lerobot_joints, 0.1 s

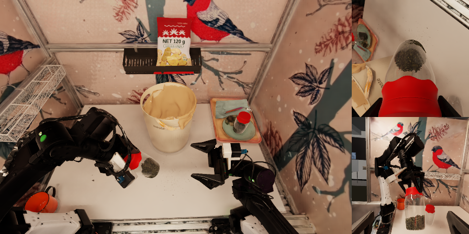R joints 15 39 19 64 -66 37, 124 -113 365, 5 96 29, 100 -7 6, 93. L joints -49 71 96 -83 8 94, 156 97 327, 24 -47 -85, -50 69 -52, 66. Camera -127 -40 841, 67 -3 -74, -3 -100 1
{"right_j1.pos": 15.1, "right_j2.pos": 38.9, "right_j3.pos": 19.3, "right_j4.pos": 63.7, "right_j5.pos": -65.6, "right_j6.pos": 37.4, "right_grip.pos": 99, "left_j1.pos": -49.2, "left_j2.pos": 70.7, "left_j3.pos": 95.9, "left_j4.pos": -82.7, "left_j5.pos": 7.5, "left_j6.pos": 94.3, "left_grip.pos": 70}

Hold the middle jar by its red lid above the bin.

{"right_j1.pos": 15.7, "right_j2.pos": 37.3, "right_j3.pos": 19.0, "right_j4.pos": 61.2, "right_j5.pos": -64.9, "right_j6.pos": 45.7, "right_grip.pos": 100, "left_j1.pos": -47.4, "left_j2.pos": 67.2, "left_j3.pos": 96.0, "left_j4.pos": -76.1, "left_j5.pos": 16.3, "left_j6.pos": 93.0, "left_grip.pos": 27}
